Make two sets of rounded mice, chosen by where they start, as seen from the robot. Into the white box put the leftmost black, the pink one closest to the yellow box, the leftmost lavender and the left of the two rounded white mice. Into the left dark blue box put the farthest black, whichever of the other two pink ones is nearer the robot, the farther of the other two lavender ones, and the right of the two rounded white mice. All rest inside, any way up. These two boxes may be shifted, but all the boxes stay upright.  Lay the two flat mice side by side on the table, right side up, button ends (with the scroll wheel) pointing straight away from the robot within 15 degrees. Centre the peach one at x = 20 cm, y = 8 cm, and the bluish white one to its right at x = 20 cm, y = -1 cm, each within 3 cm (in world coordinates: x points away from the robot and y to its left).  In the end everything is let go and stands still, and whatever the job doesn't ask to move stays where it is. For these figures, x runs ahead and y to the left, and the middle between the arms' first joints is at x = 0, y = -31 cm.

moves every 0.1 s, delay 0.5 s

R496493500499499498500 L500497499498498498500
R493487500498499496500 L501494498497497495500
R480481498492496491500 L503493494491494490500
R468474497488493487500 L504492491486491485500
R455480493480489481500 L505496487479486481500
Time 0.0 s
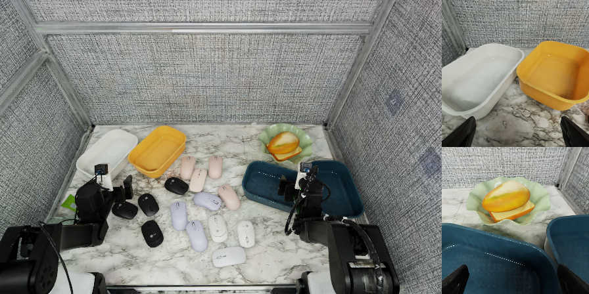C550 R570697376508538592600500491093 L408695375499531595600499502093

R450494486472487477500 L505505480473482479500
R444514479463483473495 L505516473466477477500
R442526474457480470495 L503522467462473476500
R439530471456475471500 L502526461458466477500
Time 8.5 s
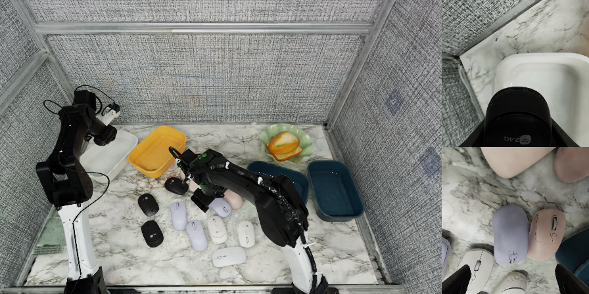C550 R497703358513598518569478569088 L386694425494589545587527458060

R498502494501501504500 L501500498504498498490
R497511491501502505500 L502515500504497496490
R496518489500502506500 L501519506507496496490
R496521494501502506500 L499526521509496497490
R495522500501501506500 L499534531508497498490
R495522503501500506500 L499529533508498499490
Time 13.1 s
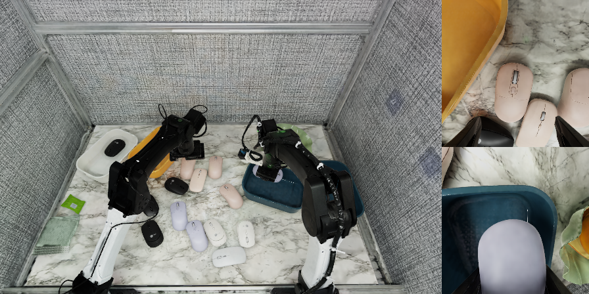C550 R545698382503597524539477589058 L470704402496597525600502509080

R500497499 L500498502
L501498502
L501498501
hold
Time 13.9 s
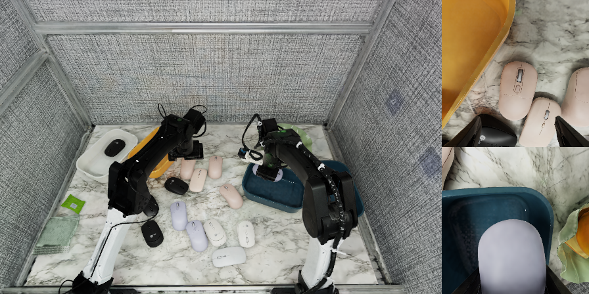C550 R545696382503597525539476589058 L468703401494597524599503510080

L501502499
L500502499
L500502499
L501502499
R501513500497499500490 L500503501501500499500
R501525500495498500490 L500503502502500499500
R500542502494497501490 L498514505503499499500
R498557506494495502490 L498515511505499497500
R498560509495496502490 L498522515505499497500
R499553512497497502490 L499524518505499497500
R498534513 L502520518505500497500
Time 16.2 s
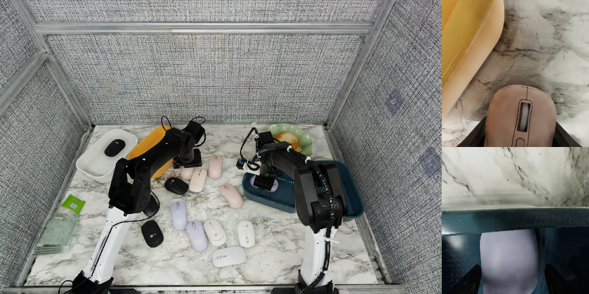C550 R544715383501598520536481591066 L468721405496596526599502511063

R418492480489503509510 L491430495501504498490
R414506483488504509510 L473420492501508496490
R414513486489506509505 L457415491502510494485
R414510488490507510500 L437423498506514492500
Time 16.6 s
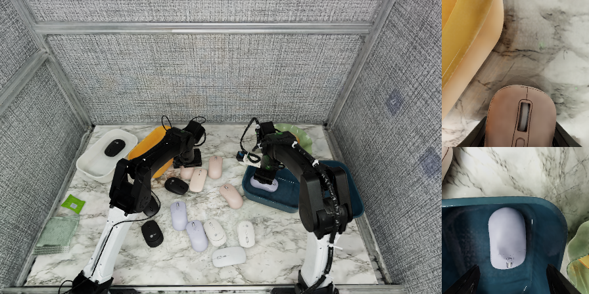C550 R541700383499597523537479591072 L468721406495597525599502511063

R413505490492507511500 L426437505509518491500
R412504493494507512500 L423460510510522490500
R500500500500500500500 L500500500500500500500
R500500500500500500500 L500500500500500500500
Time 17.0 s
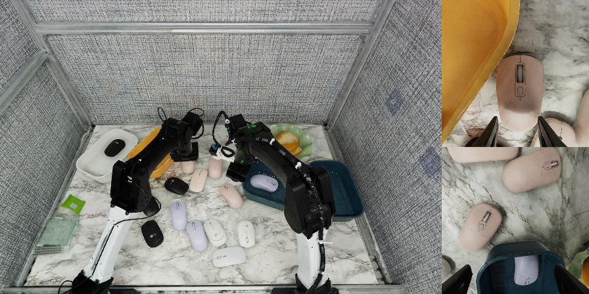C550 R514693380491598519536485592087 L465709406497597523600501508043

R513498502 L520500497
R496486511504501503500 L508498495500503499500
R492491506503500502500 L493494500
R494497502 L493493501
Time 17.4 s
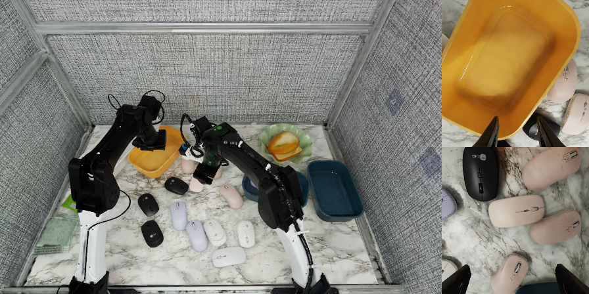C550 R487694379481597517538492592088 L438693406504596526600495502042

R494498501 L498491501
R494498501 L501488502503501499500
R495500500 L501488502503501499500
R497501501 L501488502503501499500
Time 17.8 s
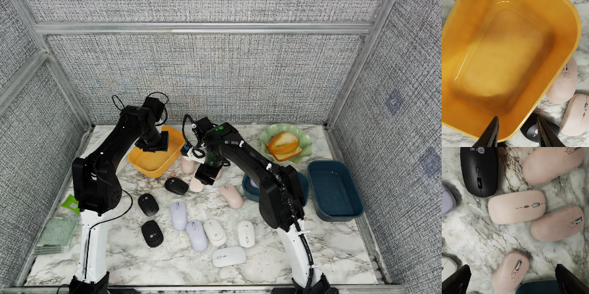C550 R491694379482597515540493592088 L442695405504597524600495501042

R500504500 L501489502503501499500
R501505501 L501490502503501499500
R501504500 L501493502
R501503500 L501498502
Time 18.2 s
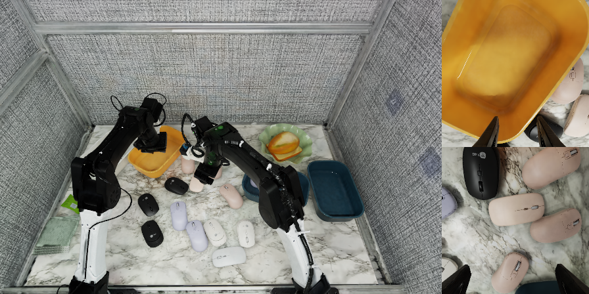C550 R490693379482597516539492592088 L441696405504597523600496502042

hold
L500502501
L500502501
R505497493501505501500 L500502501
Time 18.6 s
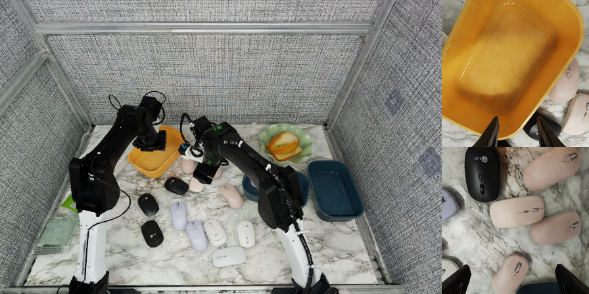C550 R489693379481597516539492592088 L441694405504597525600495502042

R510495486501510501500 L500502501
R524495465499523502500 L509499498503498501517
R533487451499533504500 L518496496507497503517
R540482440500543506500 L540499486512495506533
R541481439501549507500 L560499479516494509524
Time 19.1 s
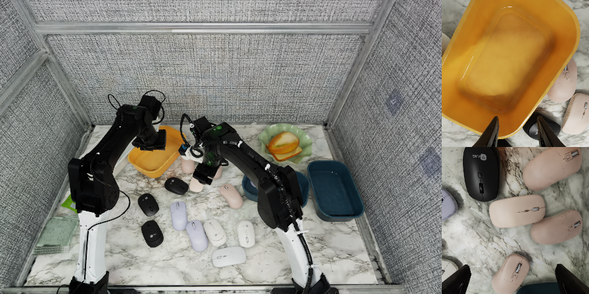C550 R489694379482597516540492591088 L441693405504596526600495501042

R543491438501553506500 L567508482518494509515
R545500436499555504500 L561517491520492508500
R542512442499552503500 L532524503516490506500
R538520449499549503500 L508524511512489505500
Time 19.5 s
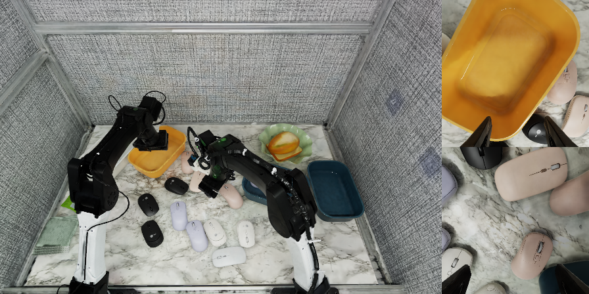C550 R499698365489599511558497582088 L442693405503596529600496502063

R526522469501537503500 L495515515508490503500
R516521485502526503500 L494513511505493503500
R505511499504515503500 L494517504501495503500
R501504504505508503500 L494518501499496504500
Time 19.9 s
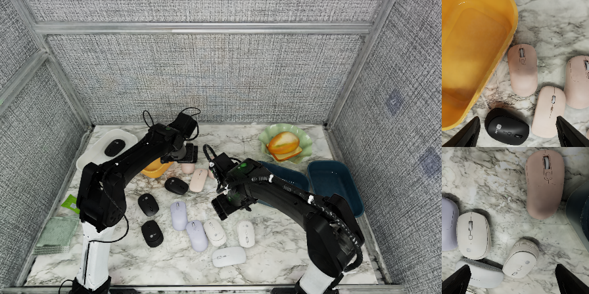C550 R511696345493599513586499551088 L464696396497592540600503499083

R500499504505504502500 L494520499498496504500
R501498503504502501500 L493520498498497504500
R503498501503501500500 L494518498498498504500
R503499500503501500500 L496513498498499503500
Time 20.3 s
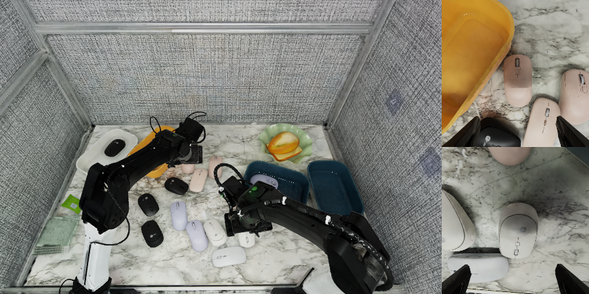C550 R522704330500599510599499513088 L468697399494587550600504506083

R503499500 L499505500
R502499500
L501497500
L501498500
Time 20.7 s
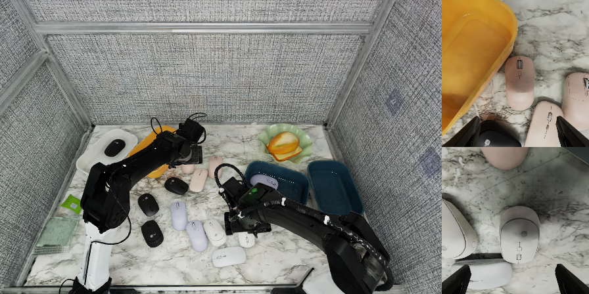C550 R521705331498599512600501508088 L467699399492586550600505508083

L501498500
L501498500
L501498500
L501498500
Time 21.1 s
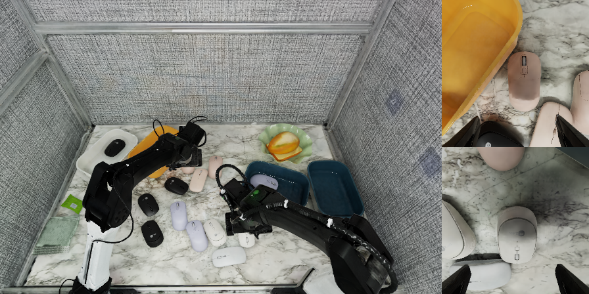C550 R522704331498599515600500507088 L466702399489587548599508509083

L501498500
L501498500
L501498500
L501498500
L501498500
L501498500
L501498500
L501498500
L501498500
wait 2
R501509502499500499500 L504505504
R503518503498501498500 L508512508500501498500
R504532506498501497500 L509525515499502498500
R504542509498501497500 L509540520497503498500
R502540510 L506548520497503499500
R500533512 L501547520497502499500
R496521513503499502493 L498535518
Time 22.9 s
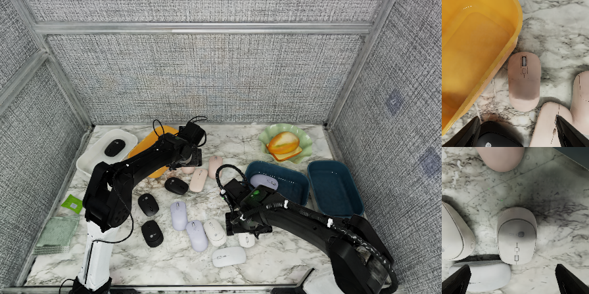C550 R522705331499599515600500507088 L466702399489587549599507509083

R496514511503499502493 L499525518
R497509510502499501486 L501519514501501498493
R498507509501500500490 L502518510501501499493
R500507506500500499466 L502520507500501499490
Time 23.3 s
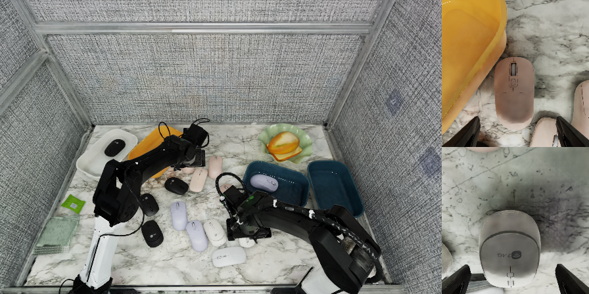C550 R524717330503599511600496507088 L469712404491588547600507507083

R501505505499500499471 L501523505499501500493
R502504504499500499484 L500521504499501500467
R502503504499500499485 L499517503499501500470
R500492505499500499485 L498512500498501500484
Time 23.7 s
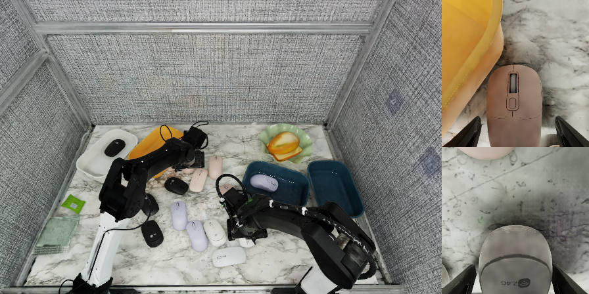C550 R522720332500599514600499508075 L468718408491588548600506507079

R498481506 L497508499497501501484
R499460508499497501490 L500499498497501501484
R501442508499494503490 L504489498496500501490
R511438517496483503490 L503466487498499501490
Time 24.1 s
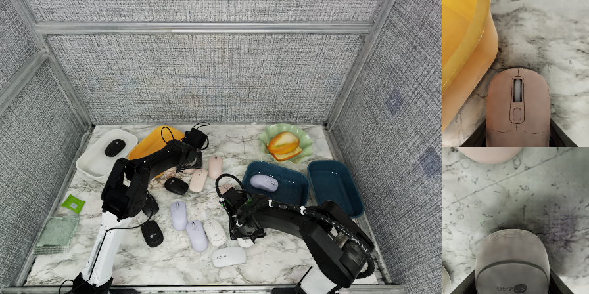C550 R522721333500599515600499508059 L469721409492587548600505507058

R520443524492473501490 L502448475499499500490
R528464533489460500490 L484441468497502500490
R531482537487450501490 L473429471497505499490
R529496542487441503490 L452438487499510497490
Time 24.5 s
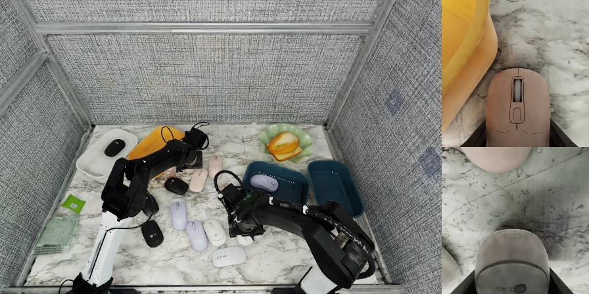C550 R521715334500599514600499509059 L469720409492587548600506506058

R526499547490437507490 L435457499499514497490
R520499548494436510490 L419485505496517498490
R517500546497438513490 L419499509496521498490
R510503529497450512490 L427506509495525496490
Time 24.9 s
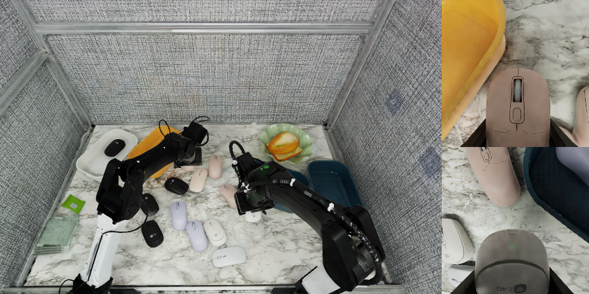C550 R525697345494599515597503524059 L469711406491588546600506506058

R504507515496462510490 L434505509495528495490
R499505499495476508490 L437501510497529493490
R496502495495486506490 L437503511498529493490
R495500495496492506490 L438507510498529493490
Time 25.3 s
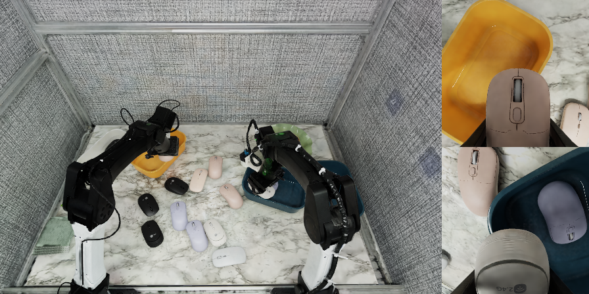C550 R538697366487599500569509572060 L446694405498589545600503498058

R495500497497496505490 L439510507498528493490
R495500498497498505490 L451509506498526493490
R495501498496498504490 L462508504499523493490
R496501498497499504490 L484511500498519493490
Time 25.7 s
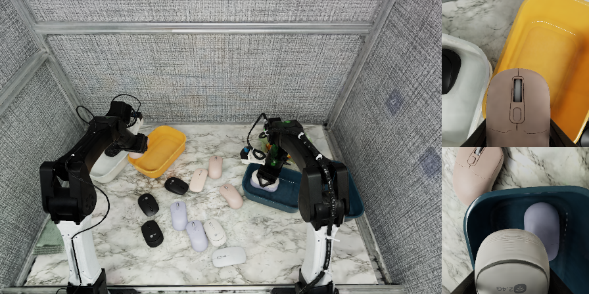C550 R542698374483598494541512591060 L418694409509591541598499481058

R497502498497500503490 L499515496497515493490
R499501497 L512514493496511493490
R501500498 L514510494497508494490
L511506496498505495490
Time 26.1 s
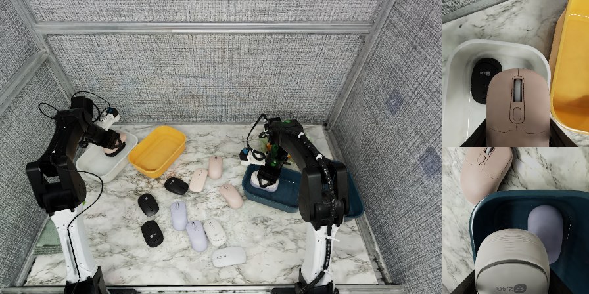C550 R541698373481598493536514592060 L393694416518590539593497463058

R502500501 L510505499499504495490
L509504500499503495490
L509505500499503495490
L508506499499502496490
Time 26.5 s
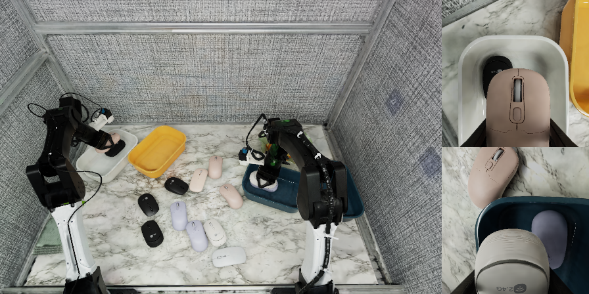C550 R539698372478597490534517592060 L388697416524590536588495453058

L506506498499501497490
L504504499
L502501500
L501498502
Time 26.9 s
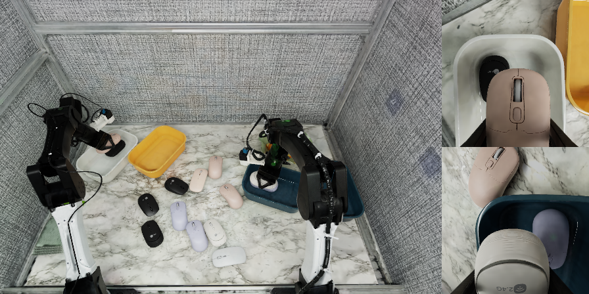C550 R540698372478597489535518592060 L389696415526590535587494452058

L500498502
L500498501
L500498501
hold
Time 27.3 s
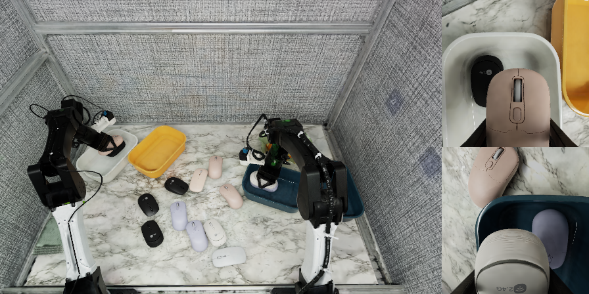C550 R540698372478597490535518592060 L390698415529590533586490451058

L499497500
L499497500
L499497500
L499498500
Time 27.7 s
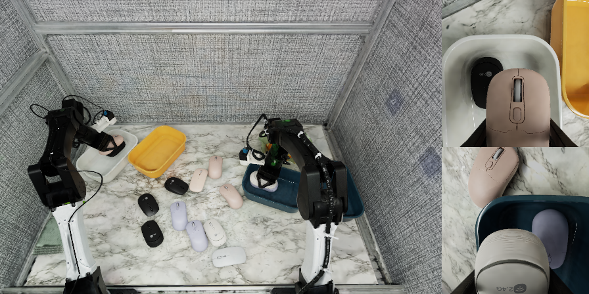C550 R540698372478597490535518592060 L390699415529590533586490450058

L499498500
L499498500
L499498500
L499498500
L499498500
L499498500
R497510500501499499490 L503508503498499500490
R495520501 L507517506497498500490
R492536499500498499490 L511529512497498501490
R491548496498499498490 L513543517496498502490
R490546496 L512552515495498501490
R489539498 L509555511494498501490
R491524500 L504543507496497501490
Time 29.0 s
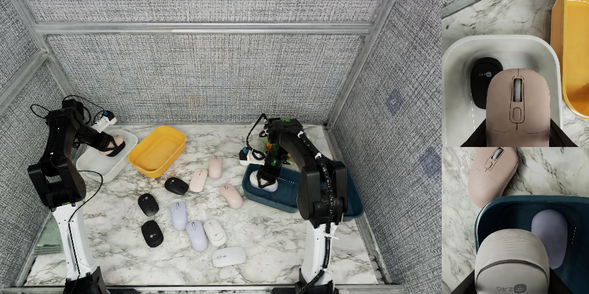C550 R540699373478597490535517592060 L391698415529590533586490451058

R492522499 L500533506497498501490
R493522499501499500514 L499525504498498501490
R493522499501499500509 L499521504
R493522500501499500507 L499518502498499501514
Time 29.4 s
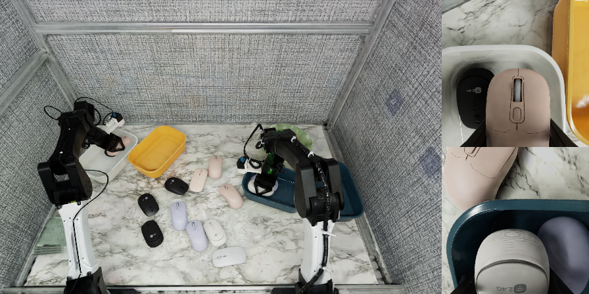C550 R539710371479597487535519592060 L395705419529590532586490451058

R495522502 L500518500497499500509
R496514500 L500519499496499500507
R497507499 L500519498496499500500
R498504499 L500519498496499500500
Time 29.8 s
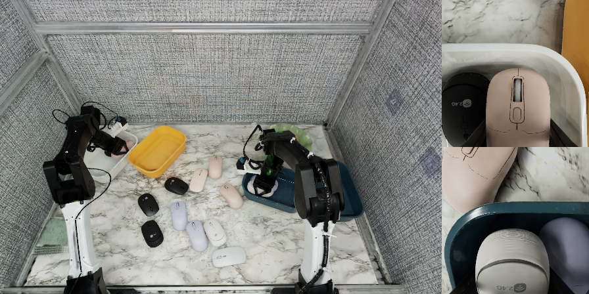C550 R538711371480597488536519591065 L397712421528591531587489452058

R499503499 L500516498497500500500
R499502498 L499513498
R502490499 L499513498
R506478500 L499512498
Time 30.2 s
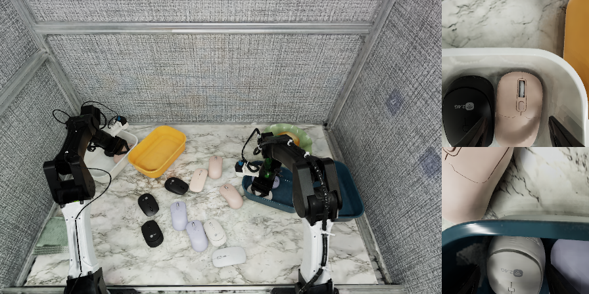C550 R537715372479597489536518592068 L397712422528590532587490452067

R506455496502497500500 L495499494
R507433493504495499500 L492486489
R497432470505490497506 L492464484499499501500
R489438449505487495506 L494442480501499502500
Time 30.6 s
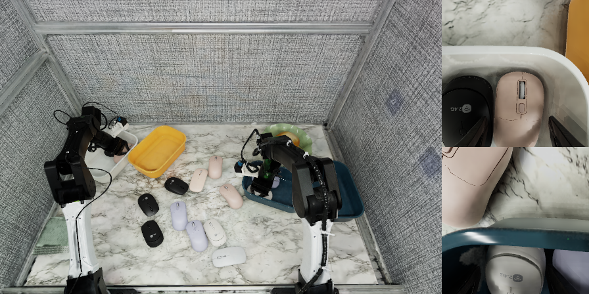C550 R537716372480597490536517592068 L397713422528591532587490452067

R477459429505484494509 L515434476500498503506
R469477422505482493506 L536427472499497504506
R469490423505483492500 L556434472499495505512
R470493429508484493500 L576449473498495505509
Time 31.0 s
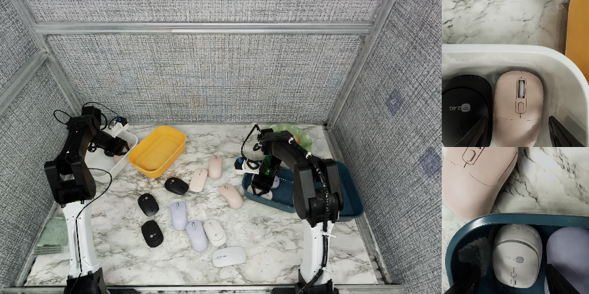C550 R537708372481598491534515593069 L397714421528591530587489453067

R470496432508485493500 L581468471496493505510
R471498432507485493500 L574477471495490505505
R474508440505487494500 L565477470495487506500
R479518447504490494500 L562472470496486506500
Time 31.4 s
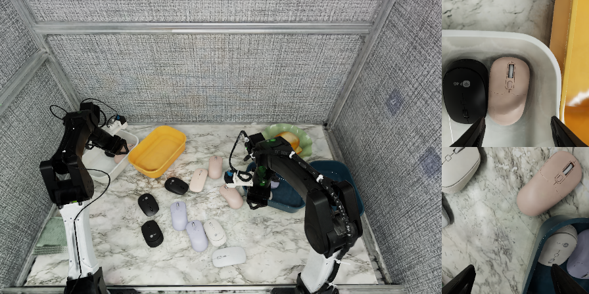C550 R528696351487599494515508599079 L401704415524593526589489456074

R488521468504496496500 L561478469495486507500
R492519485504500499500 L564485467493486507500
R496509499504503501500 L565485470494487506500
R497503504503504501500 L564491471494487506500
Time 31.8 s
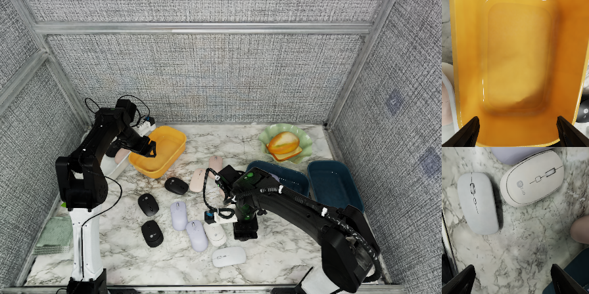C550 R516697325496600498491502600079 L430700405519596518589490456085

R498498505502503501500 L553506471493488506500
R500498503 L543515472492488506500
R501498502 L523517480493490505500
R502498501 L509515489496491504500
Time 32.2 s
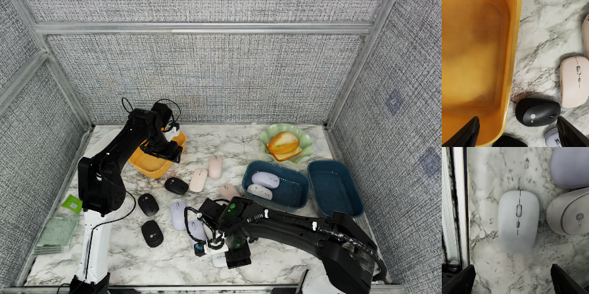C550 R512704312502600499481502598079 L455698397512598513593493463085

R502498501 L495505496498493503500
R502498501 L490496500500495503500
R501498501 L492492501501497502500
R501498500 L492492501
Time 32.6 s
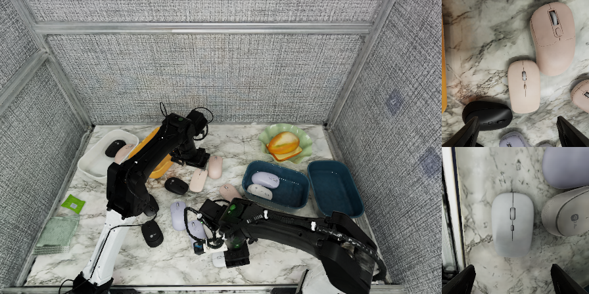C550 R511705313501600501483499599079 L476701390508599509595495468085

R501498500 L493492501
R500498500 L493491501
R500498500 L494491501
R499498500 L495492501
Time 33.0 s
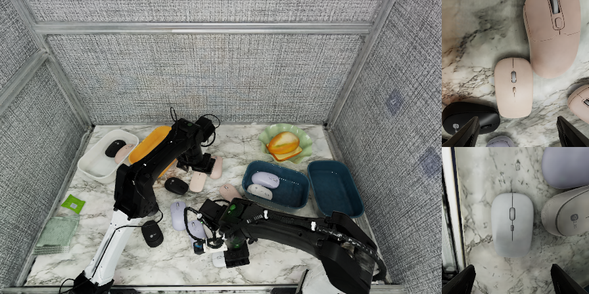C550 R511705313501600501483499599079 L480706387505600505596496473085

R499498501 L495493500
R498498501 L497494500
R498498501 L498494500
R498498501 L500494499
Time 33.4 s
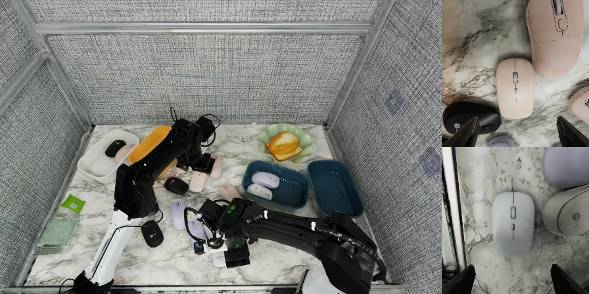C550 R511705313501600500483500599079 L480706387504600505597497474085

L500494499
L500494499
L500495499
L501496500
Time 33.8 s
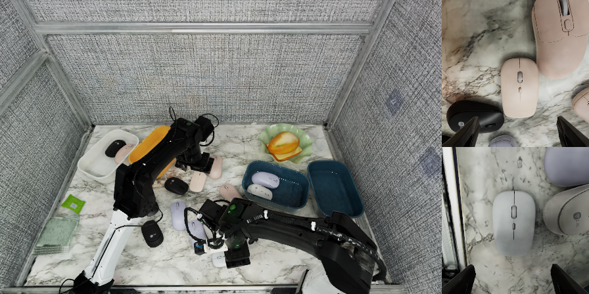C550 R512705313502600500483500599079 L479706387503600505597498475085

L501498500
hold
hold
R500509499499500500500 L502506500
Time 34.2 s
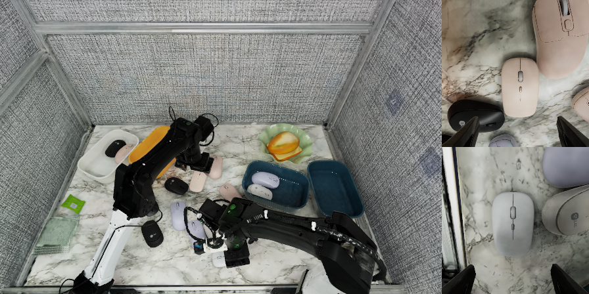C550 R511705313501600501483500599079 L478706387503600505597498475085

R501518499499501499500 L503512500500499500500
R501532498 L504524500
R503546497498502498500 L507531503500498500500
R503547498498502498500 L508533504
R500541500 L508532507
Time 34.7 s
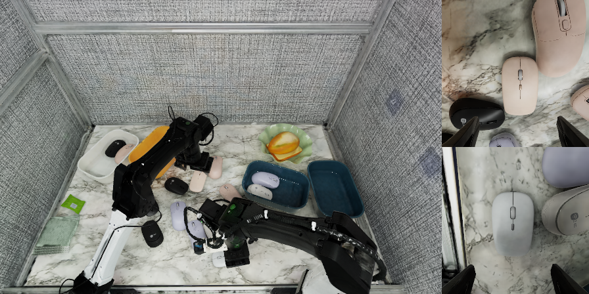C550 R511705313501600501483500599079 L478705387504600506597498475085

R496528502500501502496 L506532505
R496520502 L505528505501500500500
R497515501499500501490 L506525505501500500492
R498513500499500500493 L505527503500500501492
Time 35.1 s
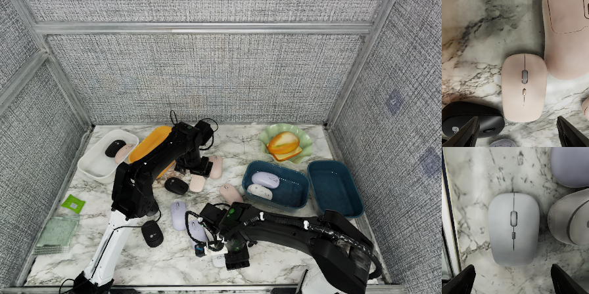C550 R512712313503600500484501599079 L477711386502600503597499477085

R501511498498500499467 L503530501498500502486
R502510498498500499471 L502533500497500502491
R502508497498500499484 L502531499497501502466
R503507497498500499485 L502529498497501502470
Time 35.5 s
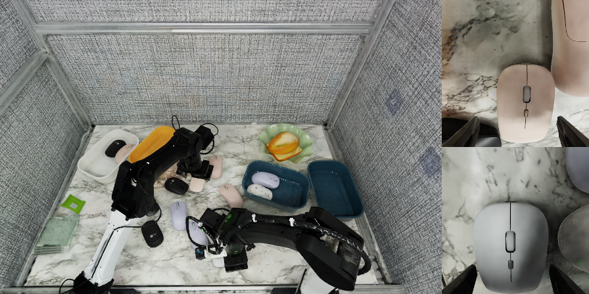C550 R511719313502600501485500599074 L478717387503600504597499478083

R503494496498501500485 L501523497497501502484
R503481496499501501490 L501519497497501502485
R495461494499508501490 L501508499496501503485
R485444493499516502490 L502497500496501503485
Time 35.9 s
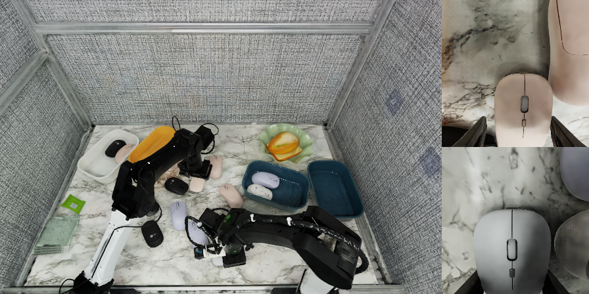C550 R510720314501600501485499599055 L479719388504600506597498478062

R468449491498534499490 L491475493497500502490
R458464484496550495490 L477461482497499502490
R450485480493564492490 L457463465497499502490
R447500480493574491490 L446460463501499500490
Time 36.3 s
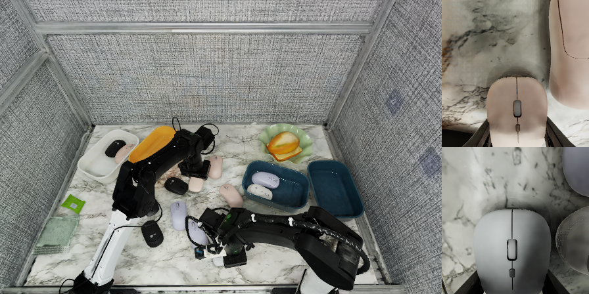C550 R511717314501600501485499599055 L479719388504600506597498478055

R444509482495581493490 L436470460504498498490
R441512484497584495490 L436482464506497497490
R441526486498580497490 L437497464505497497490
R443538489499575499490 L438504464504498497490
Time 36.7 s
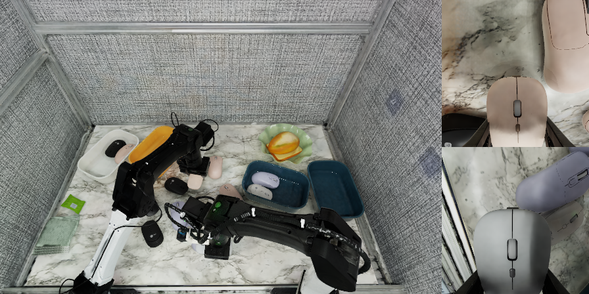C550 R496699314496600503515498599055 L477712386502600505598499478055

R463550491499558498490 L438506464504498497490
R476554494500542498490 L438504464504498497490
R488542497500526499490 L438503464504499497490
R493533499500515500490 L438504463503500497490
